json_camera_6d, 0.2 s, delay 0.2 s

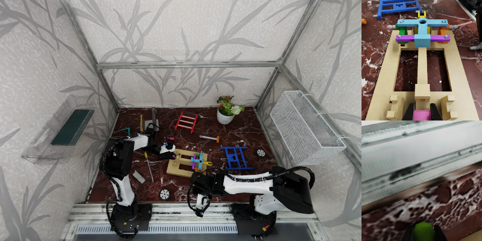R 82 390 802, -35 53 77, -91 -37 -16, 22. L -45 216 881, 86 43 27, -18 76 -63, 16. Camera 888, -1 -64 -77
{"right": {"position": [0.082, 0.390, 0.802], "rotation": [-0.205, 0.760, -0.617, -0.915, -0.373, -0.155], "gripper": 0.022}, "left": {"position": [-0.045, 0.216, 0.881], "rotation": [0.478, -0.488, -0.730, -0.180, 0.759, -0.626], "gripper": 0.016}}

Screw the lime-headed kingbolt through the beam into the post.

{"right": {"position": [0.077, 0.355, 0.768], "rotation": [-0.279, 0.700, -0.657, -0.877, -0.465, -0.123], "gripper": 0.010}, "left": {"position": [-0.045, 0.216, 0.881], "rotation": [0.478, -0.488, -0.730, -0.180, 0.759, -0.626], "gripper": 0.009}}
